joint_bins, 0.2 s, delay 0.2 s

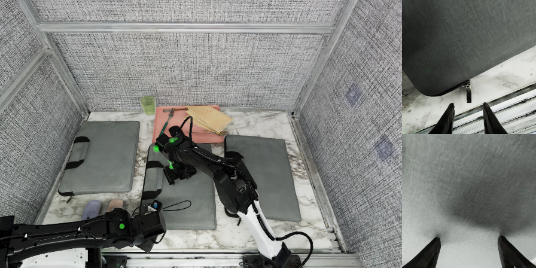R joints 46 133 115 -71 0 20, 314 27 51, 1 1 -100, 44 -90 -1, 68. L joints -71 66 36 -51 -11 -44, 91 130 54, 23 -9 -97, -43 -90 -2, 33. Camera -116 -54 887, 63 0 -78, 0 -100 0

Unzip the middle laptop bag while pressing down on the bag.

128 128 129 126 129 128 185 129 131 123 139 129 128 77
